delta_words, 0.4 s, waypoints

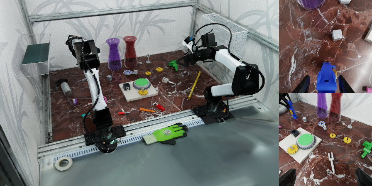R 249 640 1195, -72 46 51, 58 0 82, 93. L -296 741 1246, 31 86 41, 77 2 -64, 46. Camera 861, 0 60 80, 100 0 0

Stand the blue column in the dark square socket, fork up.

R left 1 tipaway 0 open 1 L right 2 down 13 near 2 tipnear 2 tipright 1 close 44
